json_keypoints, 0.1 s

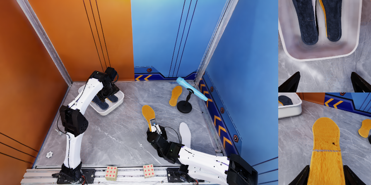R 232 -143 117, 87 13 -47, 23 -96 16, 58. L 441 147 181, 27 7 -96, 65 -75 13, 90. Camera -129 -56 878, 65 0 -76, -1 -100 -1
{"right": {"points": [127.4, -158.0, 173.7, 223.5, -105.1, 111.4, 241.0, -180.0, 123.6]}, "left": {"points": [408.1, 138.4, 295.9, 476.9, 105.7, 188.1, 405.1, 187.8, 173.5]}}

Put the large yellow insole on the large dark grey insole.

{"right": {"points": [170.1, -119.9, 211.4, 261.1, -49.7, 166.4, 287.0, -99.5, 177.7]}, "left": {"points": [365.4, 92.3, 323.4, 433.2, 48.9, 218.3, 359.2, 129.5, 196.5]}}
